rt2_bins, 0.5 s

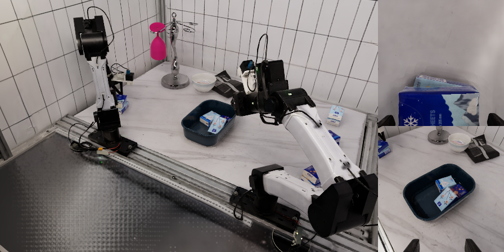R 144 -138 252, 55 67 -50, 77 -64 0, 41. L 196 443 61, 13 -32 -94, -89 -45 2, 89. Camera -589 -391 718, 69 41 -59, 52 -86 1

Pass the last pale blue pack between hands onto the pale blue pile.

0 128 128 128 128 128 128 136 131 83 149 138 119 113 0
